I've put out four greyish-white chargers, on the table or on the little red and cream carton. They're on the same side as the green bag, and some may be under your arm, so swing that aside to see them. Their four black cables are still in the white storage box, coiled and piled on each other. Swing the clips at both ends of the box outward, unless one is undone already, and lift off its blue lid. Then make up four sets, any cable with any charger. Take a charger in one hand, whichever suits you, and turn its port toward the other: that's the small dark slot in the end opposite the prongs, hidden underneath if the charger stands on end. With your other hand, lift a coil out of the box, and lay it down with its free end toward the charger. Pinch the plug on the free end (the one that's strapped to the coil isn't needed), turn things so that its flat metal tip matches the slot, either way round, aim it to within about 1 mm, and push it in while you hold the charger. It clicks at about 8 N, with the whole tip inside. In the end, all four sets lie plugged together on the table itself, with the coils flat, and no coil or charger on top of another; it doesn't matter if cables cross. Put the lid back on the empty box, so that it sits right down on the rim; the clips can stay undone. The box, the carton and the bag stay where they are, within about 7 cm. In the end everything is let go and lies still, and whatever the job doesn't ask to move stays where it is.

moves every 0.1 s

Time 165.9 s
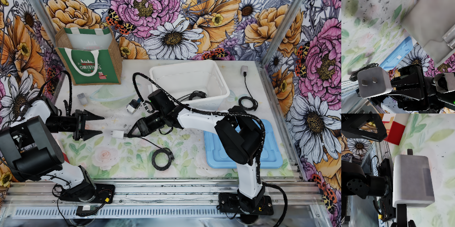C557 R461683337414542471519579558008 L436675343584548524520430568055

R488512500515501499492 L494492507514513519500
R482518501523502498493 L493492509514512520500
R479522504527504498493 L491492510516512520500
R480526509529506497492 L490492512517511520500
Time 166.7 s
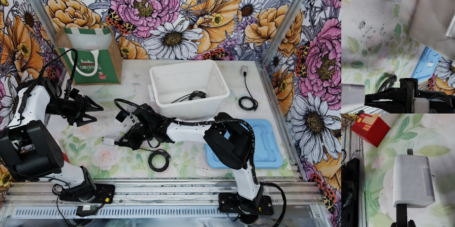C557 R449693333416553491520546586008 L433668352570568522558427537055

R480515517533508499493 L487491517520511522500
R480516518533508500493 L487490518521511522500
R479516519533508500493 L486488520522510523500
R476515523531509501493 L485487521522509523500
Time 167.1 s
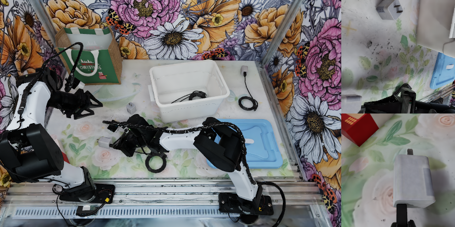C557 R443700333417555506520520596008 L431666356561575526573434518055

R473512526528509501493 L485486521523508523500
R467506531521510503493 L484485523524507523500
R461497535516511506493 L483485524524507524500
R457489538512512508492 L483483526524507524500
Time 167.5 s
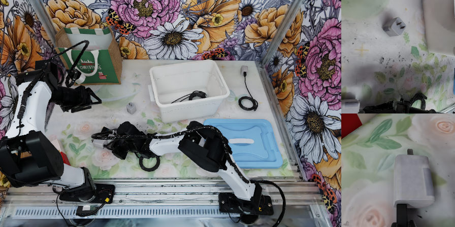C557 R433707337417554517523505597008 L429663360549580535585447500055

R458491537508512507493 L483482527525507523500
R471492528506510505493 L485484522520504518500
R473495526504510504492 L485483522521504518500
R471498526502511503492 L485481524522505519500
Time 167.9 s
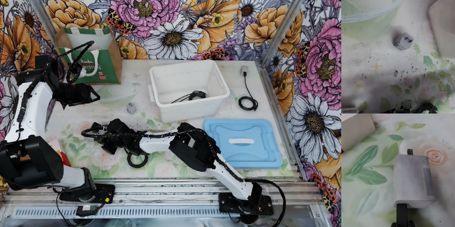C557 R422706344416548523527500596008 L426661365540581543591461487055

R475498523502510503492 L486482521519504517500
R475500523501510502492 L486481522520504517500
R478502522501510501492 L486481522520503517500
R476499523501510502492 L487480522520503516500
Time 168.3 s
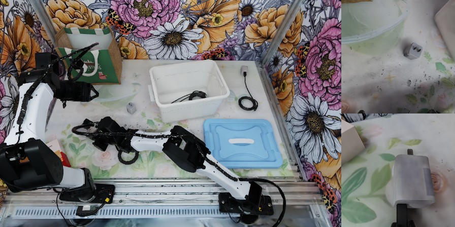C557 R412707348415546527530500595008 L424659369533580550594475477055

R480501521501510502492 L487480521520503516500
R485503519500510501492 L487482519518503515500
R487503517500509501492 L488484518517502514500
R490502515500509501492 L489485516515502512500
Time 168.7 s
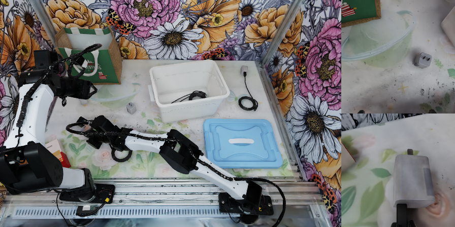C557 R406708352416545529532499595008 L423656372528577558595488471055

R493501514500508501492 L490487514514501511500
R496500512500508501492 L491489511511500508500
R499503511500508501492 L493491508510499506500
R500506511500508501492 L494491507508498505500
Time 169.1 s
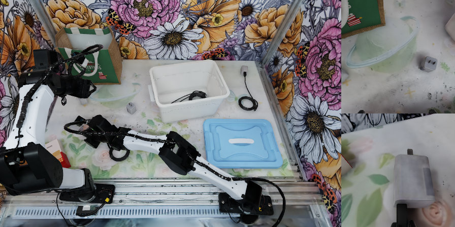C557 R404708352416545530533499594008 L422655374526575561595493468055

R499509511500507501492 L494492506508498505500
R499511511500507501492 L494492506507498504500
R501510510500507500493 L494493506506498503500
R503508510500507500492 L496495505505499502500
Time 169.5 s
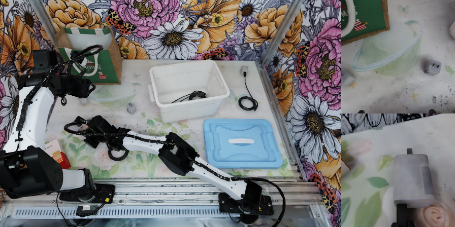C557 R403709353415544530533499594008 L421653375523573565595498469055

R503508509499507500493 L497498504503499501500
R504508509499507500492 L498499502
R504508509499507500492 L499499501
R504509509499507499492
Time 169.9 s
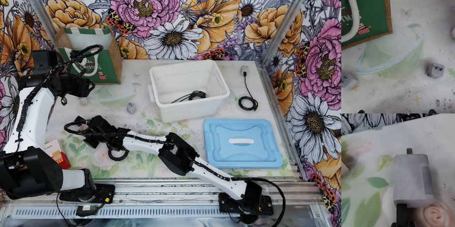C557 R403709353415544531534500594008 L420653376522572566595499469055

R503508509500506499493
R503508508500505499493
R504508506500504499493
R504508503
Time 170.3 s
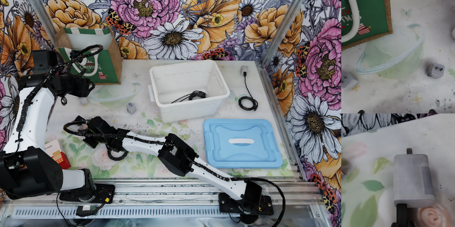C557 R402709354416543534538500593008 L420653376522572566595499469055

R503508502
R503507500
R503507500
R503507499
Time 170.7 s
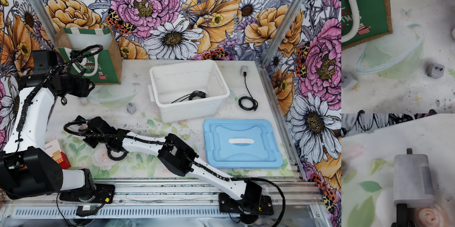C557 R402709355416542536539500592008 L420653376522572566595499469055

R503507499
R503507499499499497492
R503507499499499497492
R503507499499499497492
R503507499499499497492
R503507499499499497492
R503506499499500497492
R502506499498500497492
R502505499499500497492
R502505499
R502504499499500498521
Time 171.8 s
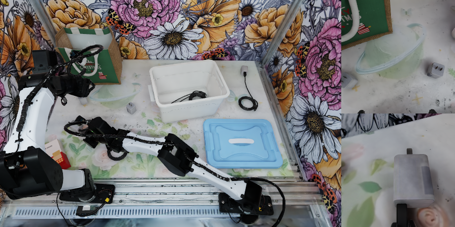C557 R403709355416542536539500592010 L420653376522572566595499469055

R502503499499500498521
R501500499499500498516
R498495497
R503486494
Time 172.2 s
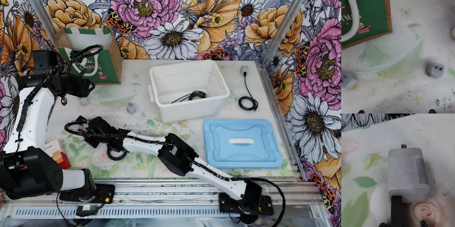C557 R404710355418544536540499592028 L420653376522572566595499469055

R508477492
R512471490
R512464490501498503500
R518460491501500504500
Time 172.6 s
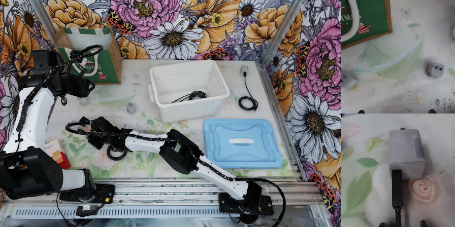C557 R411711352421551535540500592028 L420653376522572566595499469055

R525456491502502504500
R522454493502502505500
R523453496503504507500
R524452498503505508500
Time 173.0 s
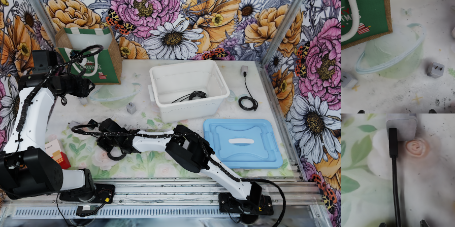C557 R424711348427559534541499591028 L420653376522572566595499469055

R528451498503506508500
R513451502504505510500
R512447505505505510500
R515445506504506510500
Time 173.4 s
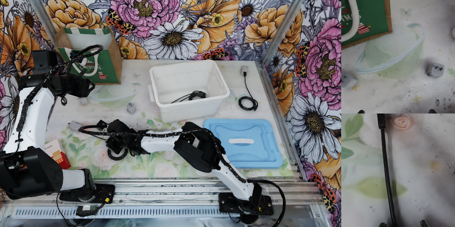C557 R435709346431563536545499589028 L420653376522572566595499469055

R522442505504506509500
R523435510503507508500
R520430515503508508500
R517426517503508509500
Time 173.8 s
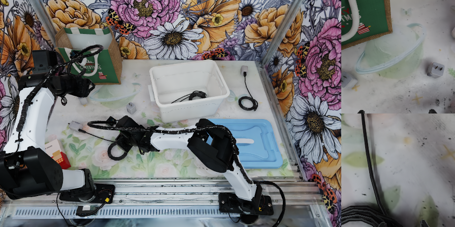C557 R447703347438569538551498586028 L420653376522572566595499469055

R516424519503508509500
R516426519503508509500
R516429519503508507500
R506437516504506509500
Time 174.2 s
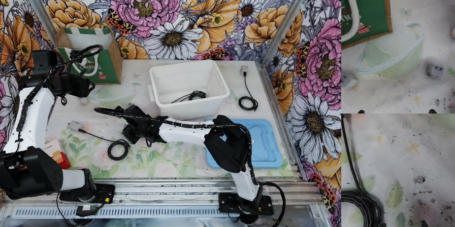C557 R457694351445573540557498582028 L420653376522572566595499469055

R505432517505506509500
R505426519505506510500
R500429517506505511500
R503423520507506512500
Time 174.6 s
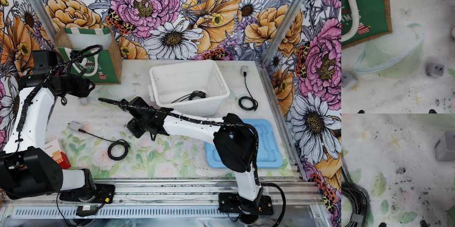C557 R463688354450577541562498579028 L420653376522572566595499469055

R497433515507504512500
R503432517506505511500 L507507501498502501500
R509429520506506510500 L513514502497504502500
R515423524506507509500 L519521502496505502500
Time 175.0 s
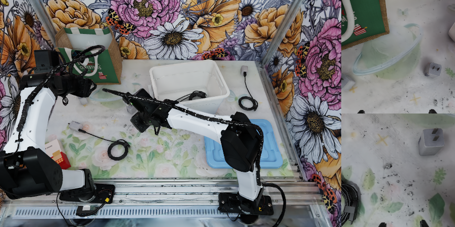C557 R469682358456580541565498576028 L423653376524572565594499466055

R507428520507505511500 L513521502496503502500
R510432519507506510500 L511528503494502503500
R515438518505507508500 L510530505494502504500
R521438522504508507500 L515534506494503504500
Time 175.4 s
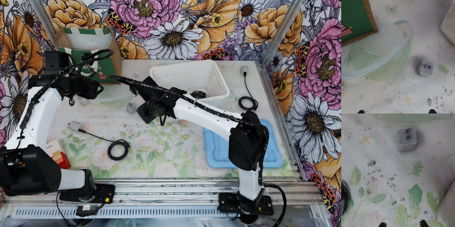C557 R477675362461582541570497571028 L429657376527574561592499460055

R514441521505507509500 L509529504495501504500
R516443520505507509500 L509528504495501504500
R518446519504507508500 L510528505495501504500
R523443522504508507500 L515533506494503504500
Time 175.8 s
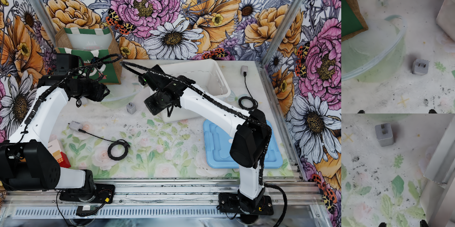C557 R486669367467585540575498566028 L434663377529577558590499456055

R517447522506507508500 L510530504494501504500
R519454523505507506500 L510529504495501504500
R520461520504507505500 L511529504495501504500
R522460523503507504500 L515533504494503505500
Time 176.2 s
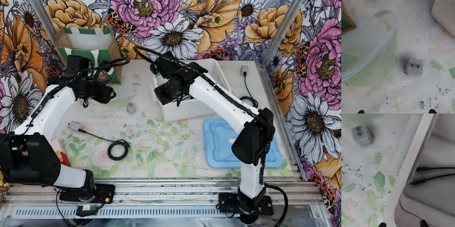C557 R496662372472587541581498559028 L439668378530579553588499452055

R527468528502508504512 L516537503493503505500
R529478529501509503512 L516537503494503505500
R529485526499508503507 L515536503494503505500
R527488525500507503500 L516535503494503505500
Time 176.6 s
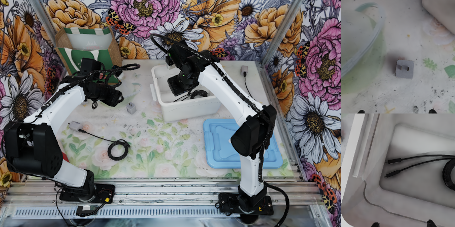C557 R510661379482591537588498548040 L446676379531583547584499446055

R525487527501507504500 L515535503494503505500
R523487526502506504500 L515533503495503505500
R512485523504503504500 L509528502496501505500
R507485521505502504500 L503521500497500504500
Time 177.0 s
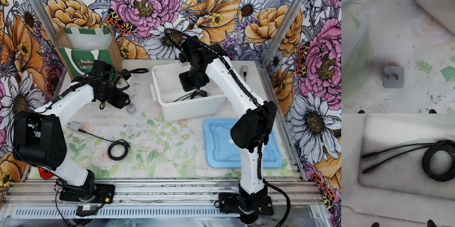C557 R522664384488594532592498539040 L451682380532585542581498442055

R504484520506501505500 L498516499498498503500
R504483521506502505500 L496514499498498503500
R504483521507502505500 L496515498497498503500
R502482521508501505500 L496515498497498503500
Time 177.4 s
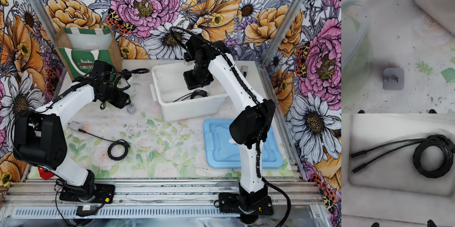C557 R526665387491595529593498536040 L451682380532585543582499442055

R498483518508500505500 L496515497497498503500
R496481519509500505500 L497513497497499503500
R495481519509500505500 L498509498498499502500
R496482520509500505500 L500504500
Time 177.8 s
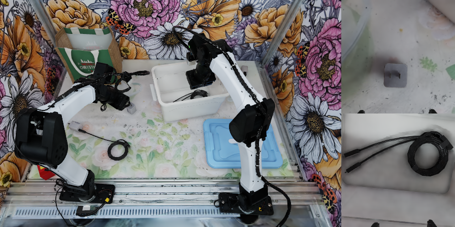C557 R529666388492596527594498534040 L450685380529586541582499443055

R497482520509500505500
R495482518509500506500
R493481517510499506500
R490480516510498506500
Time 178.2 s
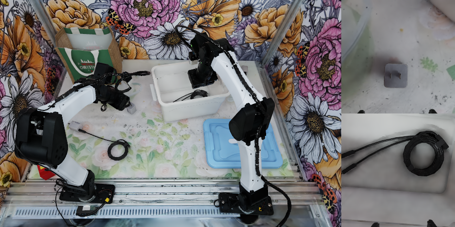C557 R531666389493596526595498533040 L450686380529586541583500443055

R488480516510498506500
R488480516510498506500
R489481516511498506500
R490484514510499505500
